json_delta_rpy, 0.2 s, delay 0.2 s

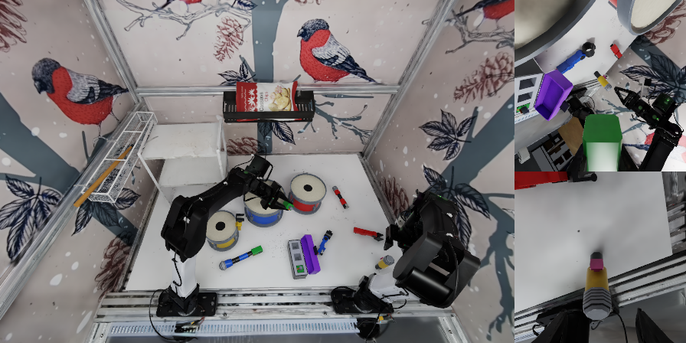R 137 -434 128, -19 5 -98, -44 -90 4, 58. L 289 -59 200, -23 -83 -52, 56 -54 62, 24. Camera -124 59 879, 65 -1 -76, -1 -100 0

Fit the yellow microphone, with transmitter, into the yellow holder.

{"right": {"position": {"x": 0.0, "y": -0.1, "z": -0.3}, "rotation": {"roll": -0.1, "pitch": 0.3, "yaw": 0.0}, "grip": 0.63}, "left": {"grip": 0.00}}
